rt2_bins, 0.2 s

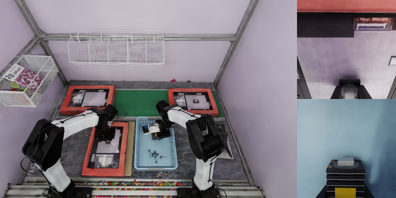R 306 -124 22, -5 26 -97, 98 18 -1, 36. L 271 163 36, -1 0 -100, 0 -100 0, 24. Camera -108 -61 873, 63 0 -78, 0 -100 1

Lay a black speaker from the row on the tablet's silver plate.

0 128 128 128 128 128 128 180 128 128 128 129 128 127 207
